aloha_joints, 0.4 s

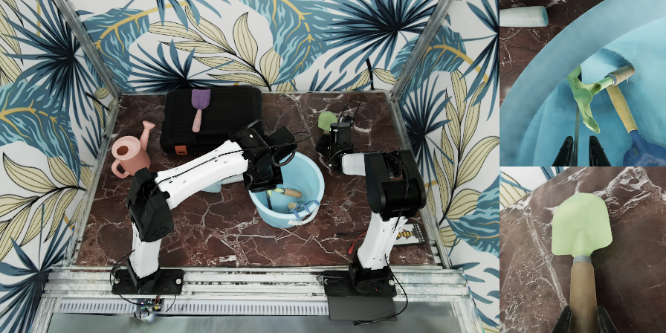R joints 7 109 52 17 4 30, 475 -263 45, 76 1 -65, -27 -90 -34, 22. L joints -56 113 106 -72 -1 -64, 239 -38 162, 10 -14 -99, 14 -98 15, 16. Camera -141 -10 940, 50 2 -87, 1 -100 -2
[-0.981, 1.968, 1.849, -1.261, -0.010, -1.118, 0.17, 0.116, 1.908, 0.916, 0.304, 0.068, 0.523, 0.24]

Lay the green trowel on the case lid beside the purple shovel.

[-0.976, 2.034, 2.193, -1.538, -0.010, -1.115, 0.17, 0.271, 1.886, 1.309, -0.092, 0.154, 0.584, 0.00]
